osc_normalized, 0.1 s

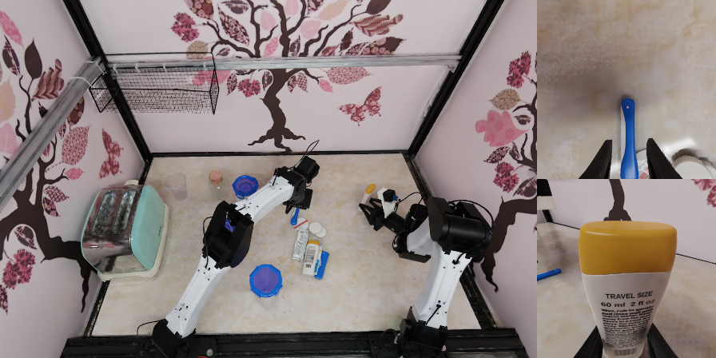R 439 -292 60, 80 58 -16, 59 -81 0, 38. L 454 -50 57, 37 -15 -92, -31 -95 3, 33. Camera -124 55 875, 64 0 -77, -2 -100 -1

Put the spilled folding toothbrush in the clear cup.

[0.002, -0.003, -0.002, 0.000, 0.000, 0.000, 0.44, 0.000, 0.000, 0.000, 0.000, 0.000, 0.000, 0.28]
